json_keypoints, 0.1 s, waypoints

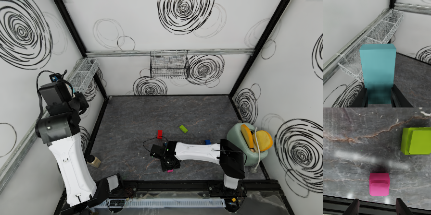R 107 14 58, 0 0 -100, 19 -98 0, 49. L 268 431 481, 79 45 -42, 49 -87 -1, 31. Camera -125 55 885, 64 0 -77, -1 -100 -1
{"right": {"points": [107.3, 14.4, 177.8, 100.4, 47.8, 57.6, 113.9, -20.1, 57.9]}, "left": {"points": [173.4, 376.2, 531.2, 280.4, 408.6, 480.7, 255.4, 452.7, 481.4]}}

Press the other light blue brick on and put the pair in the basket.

{"right": {"points": [106.7, 14.5, 177.7, 99.7, 48.6, 57.6, 113.4, -20.5, 57.9]}, "left": {"points": [196.7, 412.9, 530.3, 297.8, 448.1, 475.2, 289.7, 466.4, 475.6]}}
